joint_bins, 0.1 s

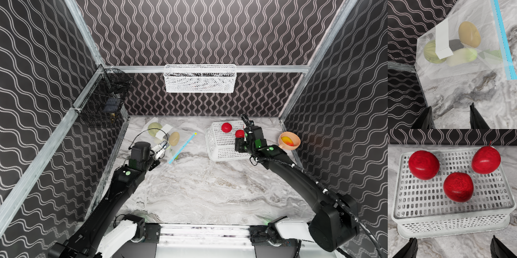R joints 23 79 63 -28 17 15, 380 -199 209, 74 -1 -67, 0 -100 1, 76. L joints -15 55 45 -27 -12 42, 311 255 219, 81 0 -59, -46 -63 -63, 40. Camera -97 38 884, 64 2 -77, 2 -100 -1

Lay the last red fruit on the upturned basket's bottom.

128 128 128 128 128 128 207 128 128 128 128 128 128 109
